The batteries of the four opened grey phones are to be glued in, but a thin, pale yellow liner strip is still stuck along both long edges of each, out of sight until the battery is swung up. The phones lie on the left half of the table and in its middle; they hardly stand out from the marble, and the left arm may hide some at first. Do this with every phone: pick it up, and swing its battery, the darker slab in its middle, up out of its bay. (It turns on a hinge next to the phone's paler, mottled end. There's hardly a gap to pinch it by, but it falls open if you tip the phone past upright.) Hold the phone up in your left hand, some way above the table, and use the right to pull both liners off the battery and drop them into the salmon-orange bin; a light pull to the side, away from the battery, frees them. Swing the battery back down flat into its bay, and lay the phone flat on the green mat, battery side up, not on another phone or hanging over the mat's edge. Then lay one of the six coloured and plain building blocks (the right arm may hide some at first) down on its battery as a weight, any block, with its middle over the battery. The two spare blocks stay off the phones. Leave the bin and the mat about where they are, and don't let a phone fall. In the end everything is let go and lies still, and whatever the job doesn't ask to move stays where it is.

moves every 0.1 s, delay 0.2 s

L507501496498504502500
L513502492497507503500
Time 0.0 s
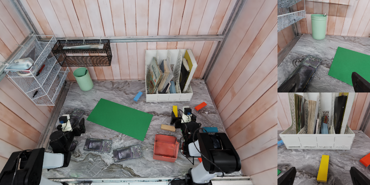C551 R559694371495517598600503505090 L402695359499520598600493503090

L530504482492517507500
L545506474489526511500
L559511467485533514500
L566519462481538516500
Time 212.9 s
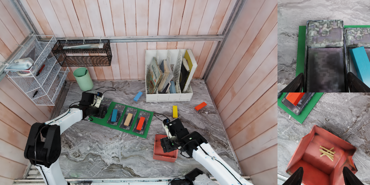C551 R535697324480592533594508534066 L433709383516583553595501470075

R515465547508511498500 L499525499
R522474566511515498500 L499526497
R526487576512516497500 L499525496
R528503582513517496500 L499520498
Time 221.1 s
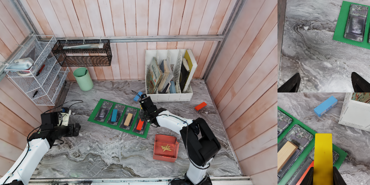C551 R499703375479579558594500533029 L396695341498581558600502500088

R418491498501488499490 L498514474498504498500
R419494502501488499490 L505507485500505498500
R420498504501487499490 L507504490500505499500
R423502509500486498490 L508503493500504499500
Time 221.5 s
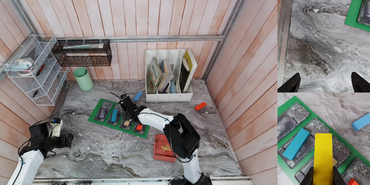C551 R470702375469578555588501548029 L391699332497583556600501503088

R426505511500485498490 L508503493500504498500
R437506510499486498490 L508503493500503498500
R448507505498487497490 L508504493500503498500
R464505499498490496490 L506503494
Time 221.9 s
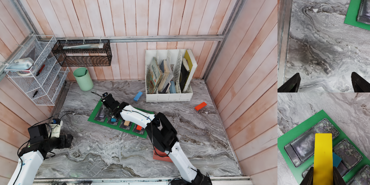C551 R444704382461576552581501559029 L391699332498582557600502501088

R476503495498492496490 L504502497
R489503491498494496490 L502501499
R495501491498496497490
R498500492498497498490
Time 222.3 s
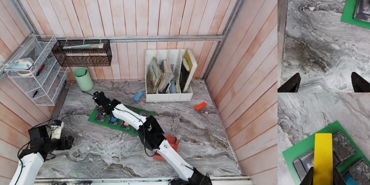C551 R435706384459577549576500564029 L393700330501582557600500499088

R497498494
R496496495
R495496496
R495496496
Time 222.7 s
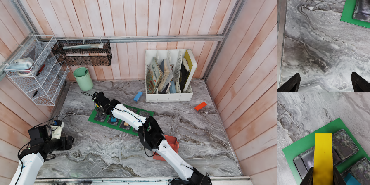C551 R435707383460578547576500565029 L393700330501583556600500499088

R496498497
R498500497
R500502499
hold
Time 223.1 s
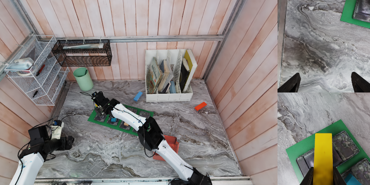C551 R434705382459578547575500566029 L393700330501583556600500499088

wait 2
R500507500
R500515500501499500490
R500521500
R500520499
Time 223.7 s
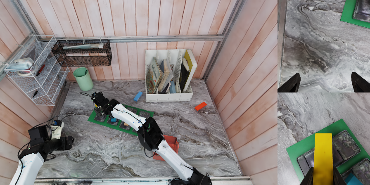C551 R434707382459578546574500567029 L393700330501583556600500499088

R497508501502499502490
R495502503503499504490
R496501503502499503490
R497502501502499502490
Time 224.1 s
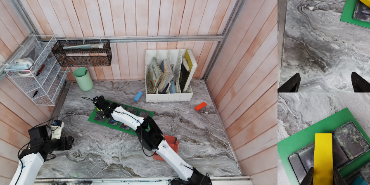C551 R435715381460580545574499567029 L393700330501583556600500499088

R498502501
R499506501
R500507501
R499503501
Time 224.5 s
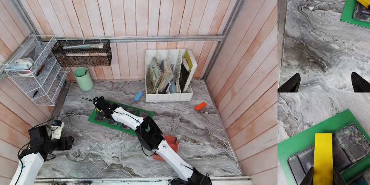C551 R435717382459579545573499568029 L393700330501583556600500499088

R500502500
R500502500
R501502500
R501502500
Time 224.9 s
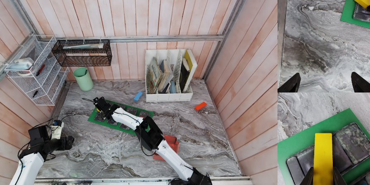C551 R434717382458578546573499568029 L393700330501583556600500499088

R501502500
R501502499
R502502499
R503502498
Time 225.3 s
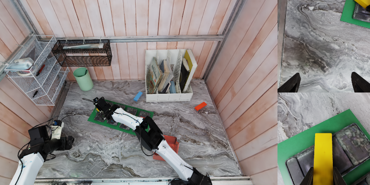C551 R434717382458578547573499568029 L393700330501583556600500499088

R503502498
R503502498
R503502498498500499521
R503501498498500499521
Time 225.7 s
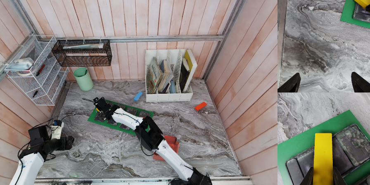C551 R434717382457577547573499568029 L393700330501583556600500499088

R503501498499500499516
R500498499
R500498498
R500498498
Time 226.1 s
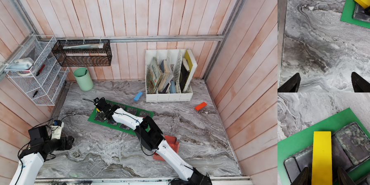C551 R434718382458578547573499568048 L393700330501583556600500499088

R500489498
R500480498
R502458498
R503435498500501501500
R519428495501504503500
R536432490501507503500
R562451482500510502500
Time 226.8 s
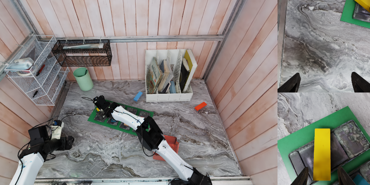C551 R436709380460581544573499568048 L393700330501583556600500499088

R570460483501513503500
R576468487502516505500
R575469494504518506500
R573470495505518506500
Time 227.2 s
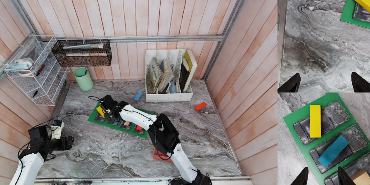C551 R460702366469587538577500563048 L393700330501583556600500499088

R572470494505517506500
R573472492505517505500
R575474491504517504500
R577477489504517503500
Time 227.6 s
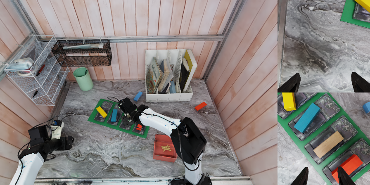C551 R487698358475588540586501551048 L393700330501583556600500499088

R579480487503517501500
R581484483501516500500
R581486481500515499500
R581488479499514499500
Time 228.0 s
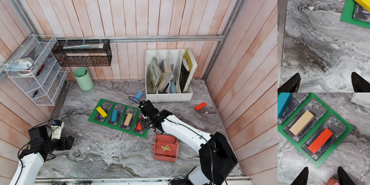C551 R513693351481588543593502536048 L393700330501583556600500499088

R581489477498512498500
R578491475497510497500
R575492474496509497500
R563495476496506497500
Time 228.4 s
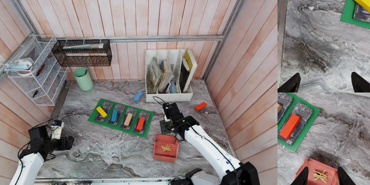C551 R541690344491589544598502518048 L393700330501583556600500499088

R552496479496503498500
R533498485497499498500
R521497491499497499500
R509497497501496499500
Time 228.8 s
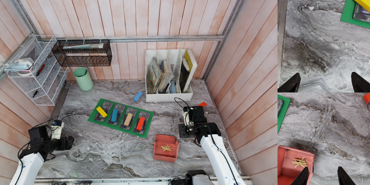C551 R561689336497592540600500505048 L393700330501583556600500499088

R503496501502497500500
R501496503502498500500
R501495504
R502495505
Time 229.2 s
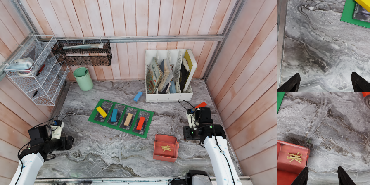C551 R563689334496592538600501509048 L393700330501583556600500499088

R502495506503500500500
R502495506503500499500
R501495506503500499500
R501495505503500500500
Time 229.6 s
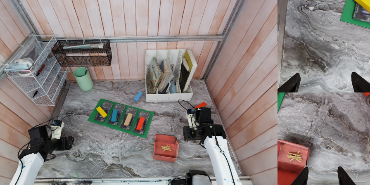C551 R563689334496592538600501509048 L393700330501583556600500499088

R501495505
R501496504
R500496503
R500496502
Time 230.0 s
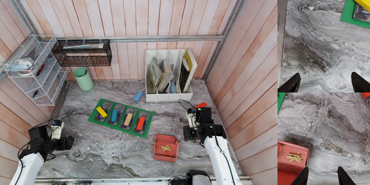C551 R563689335496592539600500510048 L393700330501583557600500499088

R500497502
hold
hold
hold
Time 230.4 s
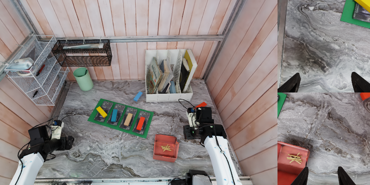C551 R563688335496591540600500510048 L393700330501583557600500499088

hold
hold
hold
hold
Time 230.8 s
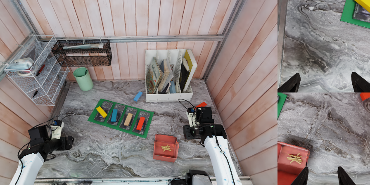C551 R563688335496591540600500510048 L393700330501583557600500499088

hold
hold
hold
hold
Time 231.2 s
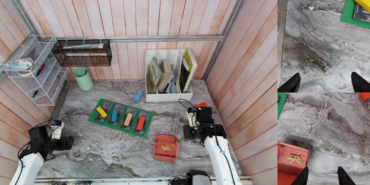C551 R563688335496591540600500510048 L393700330501583557600500499088

hold
hold
hold
hold
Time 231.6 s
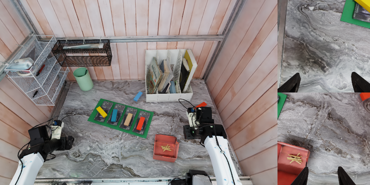C551 R563688335496591540600500510048 L393700330501583557600500499088

done
